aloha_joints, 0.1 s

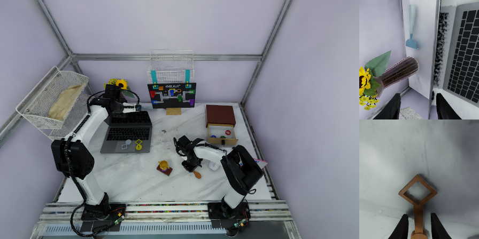R joints 39 95 55 -48 1 -4, 215 -131 20, 2 1 -100, 68 -73 1, 28. L joints -8 105 101 -47 -5 84, 487 253 216, 62 0 -79, -79 0 -62, 43. Camera -130 -54 881, 63 -1 -78, -1 -100 1
[-0.132, 1.840, 1.761, -0.829, -0.093, 1.463, 0.47, 0.675, 1.665, 0.959, -0.832, 0.018, -0.072, 0.31]

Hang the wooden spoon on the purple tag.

[-0.131, 1.840, 1.763, -0.834, -0.096, 1.465, 0.48, 0.680, 1.693, 0.959, -0.829, 0.020, -0.067, 0.30]
